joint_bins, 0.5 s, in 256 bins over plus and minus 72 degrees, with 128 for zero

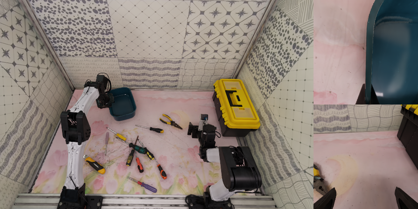R joints 2 90 24 43 1 2, 394 -295 82, 92 0 -40, -1 -100 -3, 92. L joints -5 140 132 -66 2 -25, 537 254 67, 26 -7 -96, 33 -93 16, 4. Camera -119 -42 902, 63 -1 -78, 0 -100 1

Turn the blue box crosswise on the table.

128 128 128 128 128 128 255 128 128 128 128 128 128 0
